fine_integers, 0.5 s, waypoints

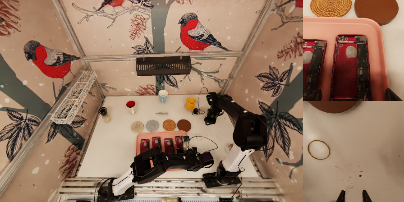R 321 -335 101, -1 0 -100, 82 -57 0, 21. L 182 -132 45, 71 -3 -71, -3 -100 1, 78. Camera -104 80 863, 67 -4 -74, -11 -99 -4
32119,-33463,10078,-27796,-14608,101,2107,18173,-13196,4506,28848,-428,11923,7820

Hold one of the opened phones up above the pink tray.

32074,-33490,10004,-27760,-14580,97,2089,17932,-12786,3062,28922,-580,12100,7834
